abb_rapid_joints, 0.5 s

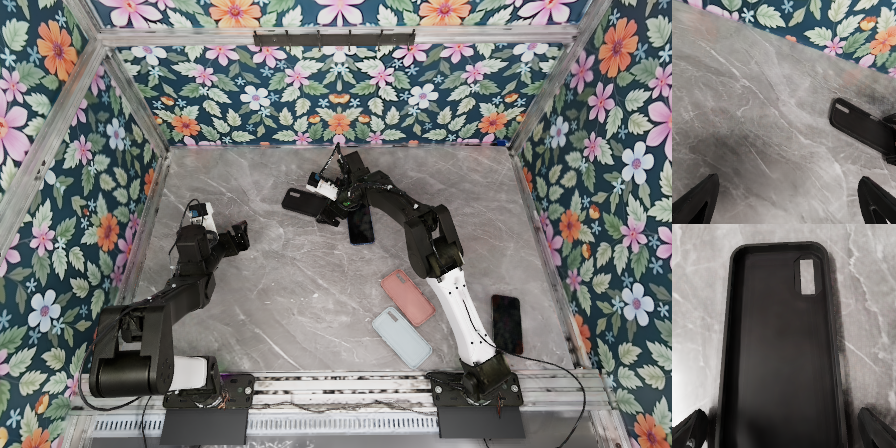R joints 28 149 123 -33 -25 -35, 505 43 15, 20 59 -78, 94 -34 -2, 95. L joints 3 80 25 28 9 -16, 378 294 111, 88 -12 -46, 3 -95 31, 95. Camera -121 10 970, 51 0 -86, -1 -100 -1
T_ROB_R: MoveAbsJ [28.2,148.8,123.0,-32.9,-25.0,-35.1], vmax, fine, tool0;
T_ROB_R: g_MoveTo 95.2;
T_ROB_L: MoveAbsJ [2.7,79.9,24.9,27.8,9.4,-16.1], vmax, fine, tool0;
T_ROB_L: g_MoveTo 95.2;

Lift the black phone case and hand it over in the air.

T_ROB_R: MoveAbsJ [28.3,148.4,122.2,-32.4,-25.0,-35.3], vmax, fine, tool0;
T_ROB_R: g_MoveTo 58.3;
T_ROB_L: MoveAbsJ [1.9,79.8,31.6,17.7,22.9,-22.2], vmax, fine, tool0;
